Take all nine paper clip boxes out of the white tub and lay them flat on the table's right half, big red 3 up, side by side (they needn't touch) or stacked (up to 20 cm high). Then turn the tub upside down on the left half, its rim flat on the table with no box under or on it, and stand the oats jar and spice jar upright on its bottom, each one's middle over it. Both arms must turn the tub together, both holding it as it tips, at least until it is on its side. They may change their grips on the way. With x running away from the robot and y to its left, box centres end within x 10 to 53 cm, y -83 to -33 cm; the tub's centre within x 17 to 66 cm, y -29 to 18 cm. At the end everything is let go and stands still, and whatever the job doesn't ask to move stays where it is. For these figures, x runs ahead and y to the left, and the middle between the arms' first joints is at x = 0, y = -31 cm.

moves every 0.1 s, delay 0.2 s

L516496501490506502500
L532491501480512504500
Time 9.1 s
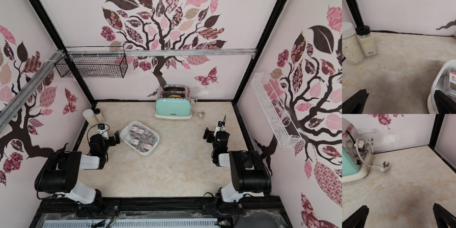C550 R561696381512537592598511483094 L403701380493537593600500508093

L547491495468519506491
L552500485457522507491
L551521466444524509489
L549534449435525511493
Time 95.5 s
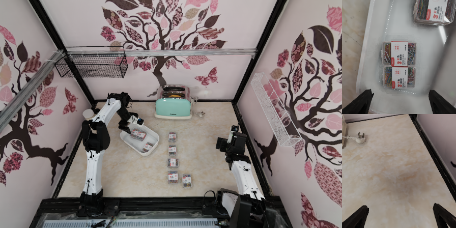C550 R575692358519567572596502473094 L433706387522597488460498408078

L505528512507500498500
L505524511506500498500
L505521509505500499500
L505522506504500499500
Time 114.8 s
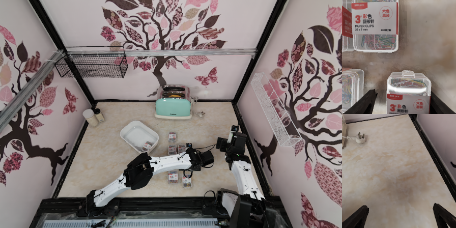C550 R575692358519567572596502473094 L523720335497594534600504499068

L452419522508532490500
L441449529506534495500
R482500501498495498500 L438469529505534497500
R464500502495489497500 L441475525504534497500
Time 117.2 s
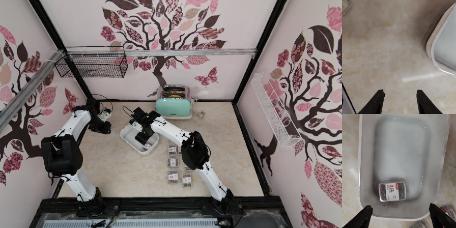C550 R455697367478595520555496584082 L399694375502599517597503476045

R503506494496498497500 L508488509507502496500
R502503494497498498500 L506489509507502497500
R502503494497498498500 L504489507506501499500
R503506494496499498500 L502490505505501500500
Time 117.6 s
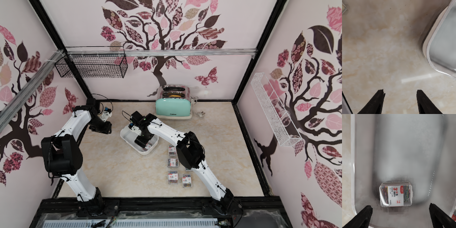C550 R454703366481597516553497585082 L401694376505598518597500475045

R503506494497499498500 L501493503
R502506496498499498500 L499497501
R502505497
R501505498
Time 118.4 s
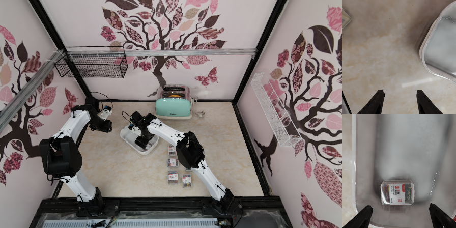C550 R455704365483598513552498585082 L402691378506597523596500474045

hold
R499511499497500497500
R499523499495500494500
R499531498494500493500
R503534495494500492500
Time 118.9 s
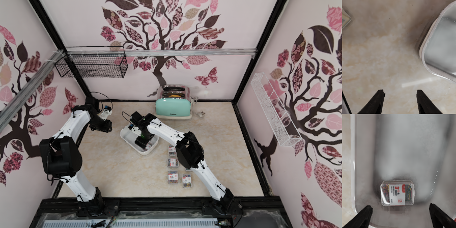C550 R454705365484598512552498585082 L402691378506597523596500474045

R504526495495500495500
R501517498
R500513499
R500517500
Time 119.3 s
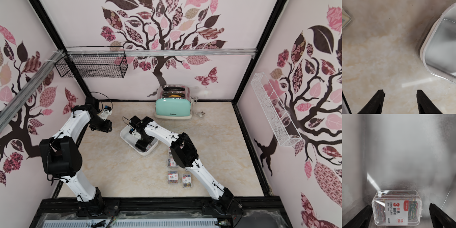C550 R454716365490599506552500586082 L402691378506597523596500474045

R501515499
R501510499
R502508499
R502507498
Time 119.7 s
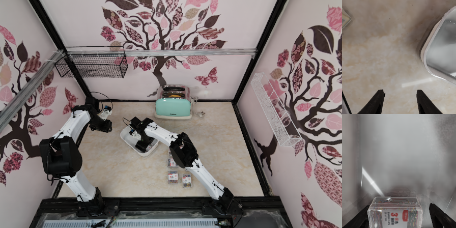C550 R454718365489599507552500586082 L402691378506597523596500474045

R503507498
R503507498
R503505498
R502503499
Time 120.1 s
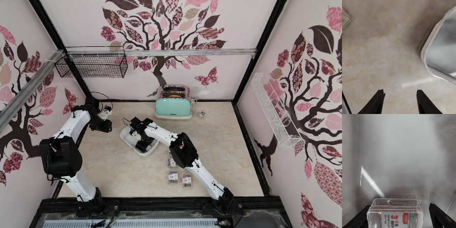C550 R454719365489599507552500586082 L402691378506597523596500474045

R502502499
R502501499
hold
hold
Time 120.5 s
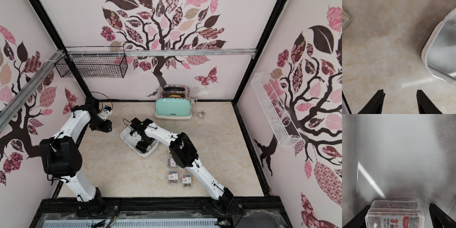C550 R454720364490599506552500586082 L402691378506597523596500474045

hold
R500499501501500500474
R500499501501500500474
R500498501501500500486
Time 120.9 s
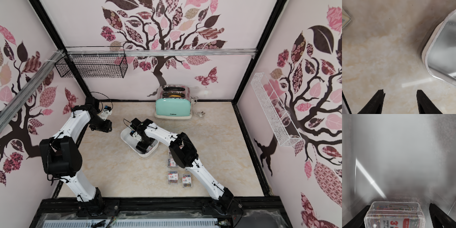C550 R454720364490599506552500586076 L402691378506597523596500474045

R500498501501500500489
R500498501501500500489
R500498501501500500489
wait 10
R496483503503500504490
R493468506506500508490
R487442511512499514490
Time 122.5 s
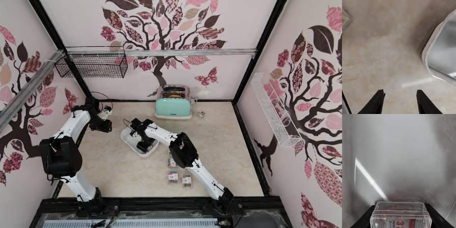C550 R454721364490599506552500586068 L402691378506597523596500474045

R480416517517499521490
R492405521518491522490
R508407522516484520490
R540441520508478508490
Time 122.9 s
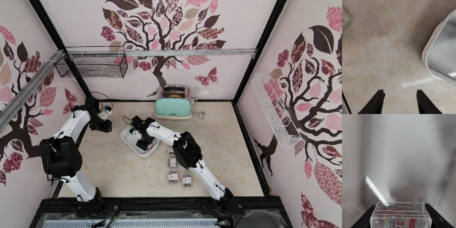C550 R454709365482598513551498586068 L402691378506597523596500474045

R566475521501476498490
R582501519495475491490
R586512513492473488490
R582505511493472489490
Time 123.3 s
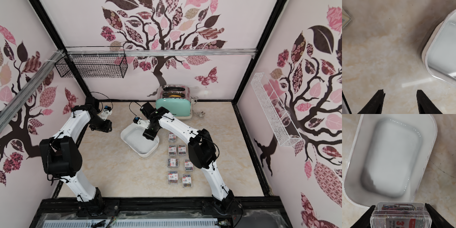C550 R467692372472594518537493593068 L402691378506597523596500474045

R577497512494471492490
R572501518498474494490
R568507525500477496490
R548531523502484499490
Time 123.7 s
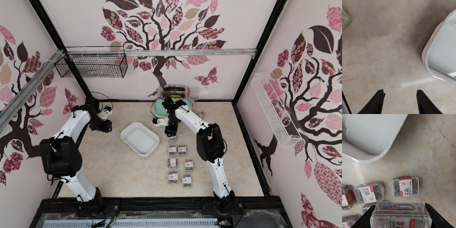C550 R495697378484599506516497599068 L402691378506597523596500474045

R532555518501490500490
R516565506499494500490
R504559504499496501490
R500541503499498501490
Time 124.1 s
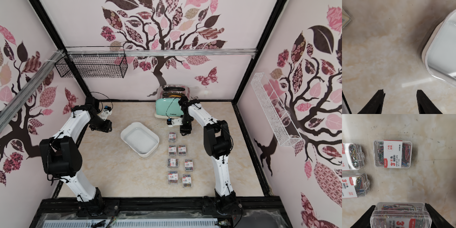C550 R514707383487599503505498600068 L402691378506597523596500474045

R500529502498499501490
R499516502
R500510501
R500507500498500501521
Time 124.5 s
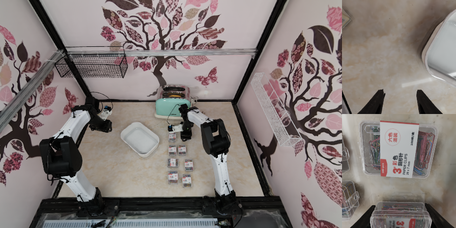C550 R515719382488599501503499600068 L402691378506597523596500474045

R501507499498500501521
R501506499498500501515
R501506498
R500505499
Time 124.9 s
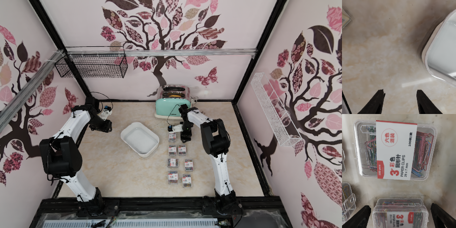C550 R515720383488599502503499600087 L402691378506597523596500474045

R499505498
R499504499
hold
R499498500
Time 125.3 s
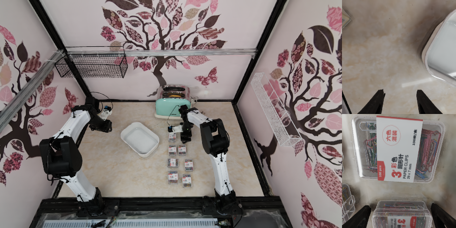C550 R515722382488599500502500600087 L402691378506597523596500474045

R499498501
R500498501
R500498501
R500498501
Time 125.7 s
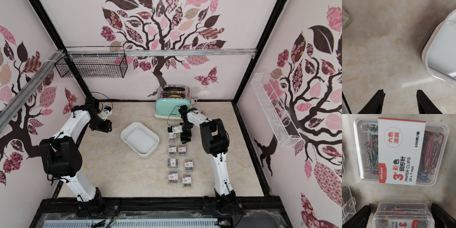C550 R514722382487599500502501600087 L402691378506597523596500474045

R501498501
R500498501
hold
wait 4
R501481500 L513500509497508499500
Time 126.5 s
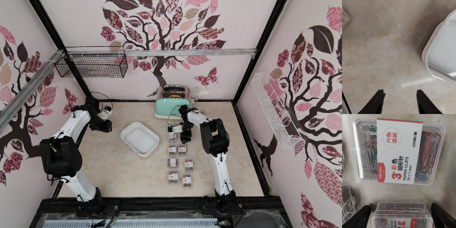C550 R514722382487599500502501600087 L402691378506597523596500474045

R501463500 L525499518494516497500
R502438492496507498500 L541498526489527496500
R503420482491515497500 L552497525485534493500
R495426476489531497495 L555507522484533493500
R485440472487544497495 L553519518484530494500
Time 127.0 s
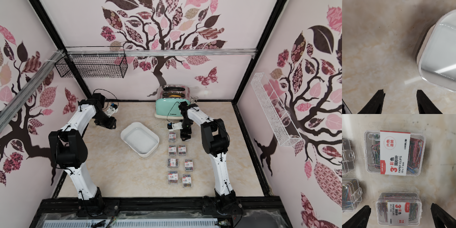C550 R514713384487599498504502600087 L408692385509598515591498459045

R478464469485550497492 L539526509487519496500
R470480470485551497494 L527527506491511497500
R469490472485551497492 L514514498495504498500
R470496476485551497495 L506500500499501498500
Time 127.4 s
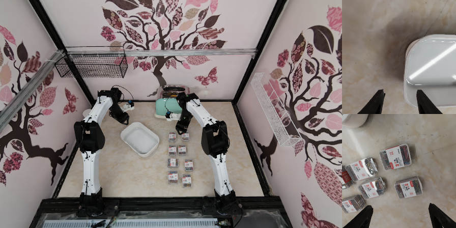C550 R509695381487599495540510591080 L423700395514599500576489436045

R471498479486551497492 L503493500
R470500480486551497495 L503493501
R469501480485551497492 L503493501
R468500482486551498495 L503493501
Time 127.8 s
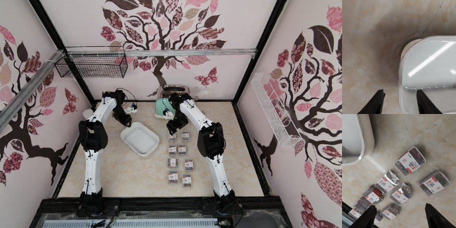C550 R499692375486598489577518562070 L425704394514599496574487434045

R467499483486551498492 L503493500
R468498483487552498495 L503495500
R467497484487551498492 L502496499
R466496486488551498495 L501496500
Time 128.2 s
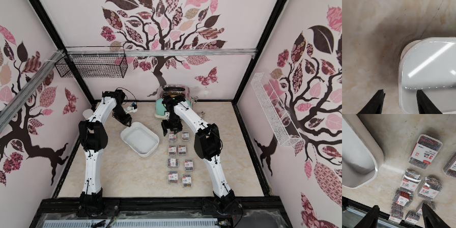C550 R490691370481597484596522518061 L426703395515599497574487434045

R464495488489551499492 L501497500
R462496490490551500495 L500497500
R459505488491549501493
R457514486492546502495
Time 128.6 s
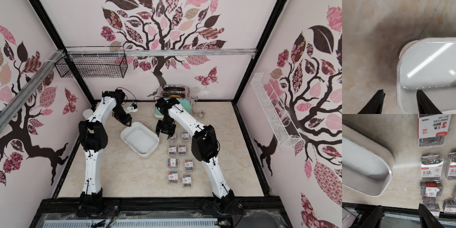C550 R481691366475595482594519470051 L426702394516599496574486434045

R466523482494531500500
R474525483498517500500
R485512492502508501500
R492502500504505502500
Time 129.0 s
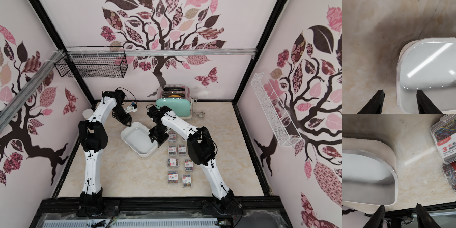C550 R472700359473594480577509437046 L426702394516599496574486434045

R494492505505503503500
R496491505505502502500
R498491502504502502500
R498491502504501502500
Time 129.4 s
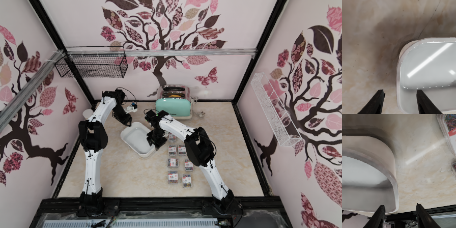C550 R469704357472594480574508433046 L426702394516599496574486434045

R499491502504501501500
R499493502503500501500
R500498500
R500501499
